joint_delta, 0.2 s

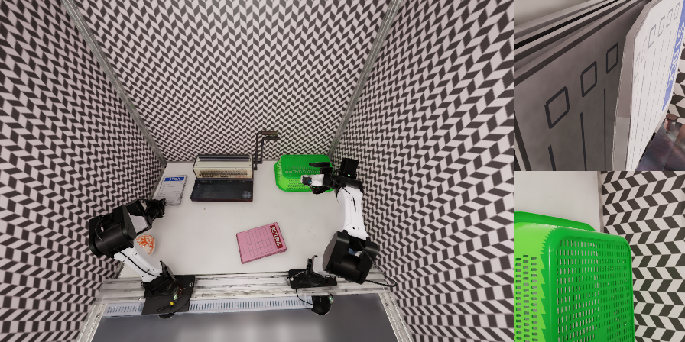R joints -23 78 70 -37 -43 -105, 374 -338 261, 73 43 -53, 60 -4 80, 89. L joints 31 104 37 33 33 -75, 400 438 47, 87 -11 -48, 49 3 87, 7. Camera -126 -61 883, 65 -3 -76, -5 -100 0

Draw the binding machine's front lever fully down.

R500500500500500500501 L497490507476490501515
